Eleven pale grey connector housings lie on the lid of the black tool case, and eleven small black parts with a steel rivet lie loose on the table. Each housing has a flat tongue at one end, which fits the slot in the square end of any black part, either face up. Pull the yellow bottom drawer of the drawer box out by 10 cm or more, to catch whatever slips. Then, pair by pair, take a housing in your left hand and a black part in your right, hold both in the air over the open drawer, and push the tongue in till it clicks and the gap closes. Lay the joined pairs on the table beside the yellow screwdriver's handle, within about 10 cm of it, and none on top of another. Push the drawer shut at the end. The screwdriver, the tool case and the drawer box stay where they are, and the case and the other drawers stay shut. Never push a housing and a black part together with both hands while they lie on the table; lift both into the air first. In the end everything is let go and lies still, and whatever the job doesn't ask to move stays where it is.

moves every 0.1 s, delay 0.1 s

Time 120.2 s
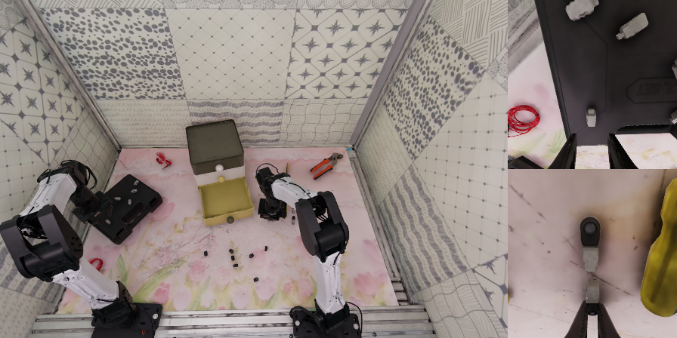C553 R520727356500600499599500485011 L371704345501600500558499581031

R499500500500500500514
R499500500500500500510
R499500500500500500508
hold
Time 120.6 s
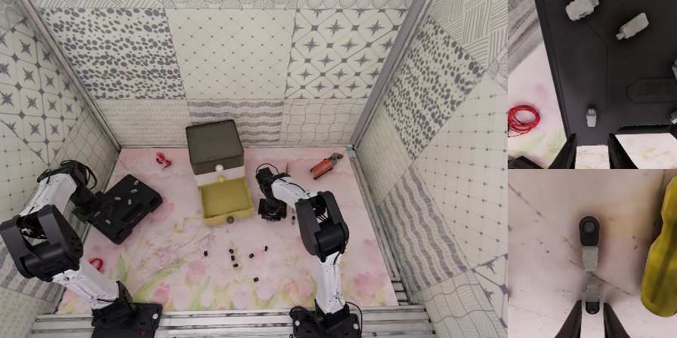C553 R520727356500600499599500485021 L371704345501600500558499581031

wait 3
R500495501
R500491501
R499479499500494500500
R497467499501489501500
R492456491502473501500
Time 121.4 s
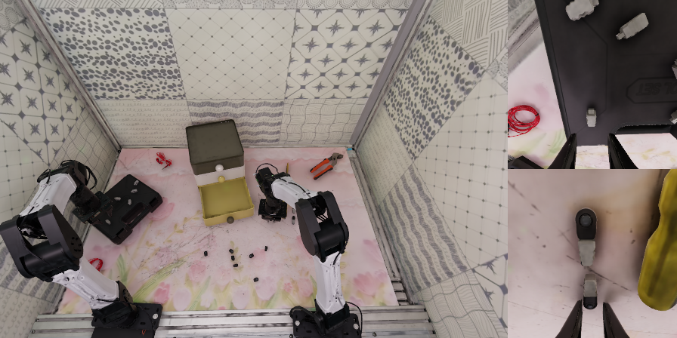C553 R520726355501600497599499486021 L371704345501600500558499581031

R488448484503460502500
R482451472503443502511
R479457466504432503511
R478474460503424502506
